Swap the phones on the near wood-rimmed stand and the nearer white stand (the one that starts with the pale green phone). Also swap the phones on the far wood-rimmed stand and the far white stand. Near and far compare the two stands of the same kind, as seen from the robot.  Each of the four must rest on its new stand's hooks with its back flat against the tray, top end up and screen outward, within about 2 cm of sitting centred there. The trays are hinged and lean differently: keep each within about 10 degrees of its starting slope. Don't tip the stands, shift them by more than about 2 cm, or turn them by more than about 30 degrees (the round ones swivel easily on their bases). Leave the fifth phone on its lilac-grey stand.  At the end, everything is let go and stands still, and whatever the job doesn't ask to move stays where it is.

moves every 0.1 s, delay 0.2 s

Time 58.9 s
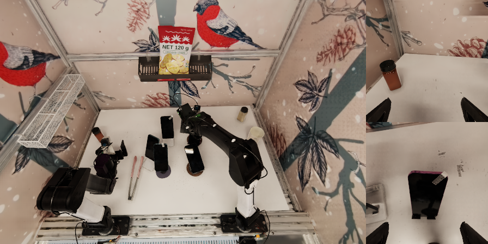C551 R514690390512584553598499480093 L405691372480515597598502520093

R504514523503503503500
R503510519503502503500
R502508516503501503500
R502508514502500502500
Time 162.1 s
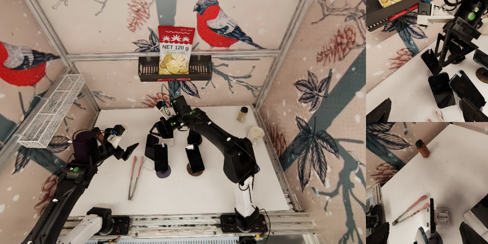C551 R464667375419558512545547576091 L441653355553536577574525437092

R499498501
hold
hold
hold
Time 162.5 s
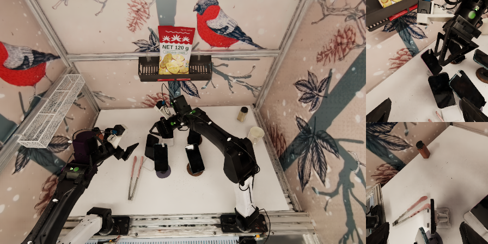C551 R464666375419557513545547576091 L441653355553536577574525437092

R500503500
R500503500
R500503499
R500504499
R501504499
R501504500
R501504500
R500504500
R500503500
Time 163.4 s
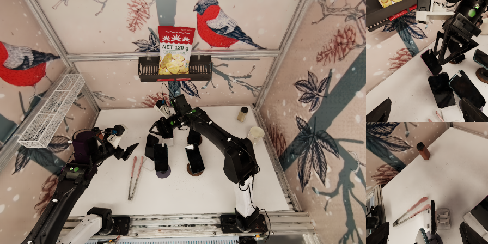C551 R464665375419557513545547576091 L441653355553536577574525437092

R500503500
R500503500
R500503500
R500503500
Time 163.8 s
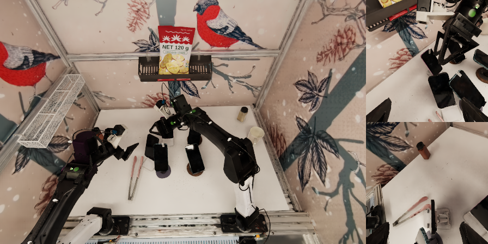C551 R464665375419557513545547576091 L441653355553536577574525437092

R500503500
R500503500
R500503500
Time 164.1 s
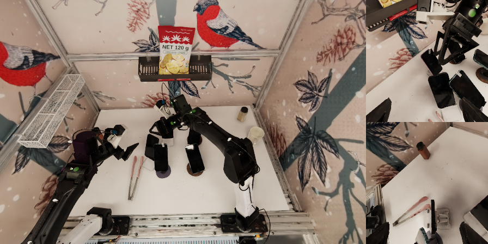C551 R464665375419557513545547576091 L441653355553536577574525437092

done
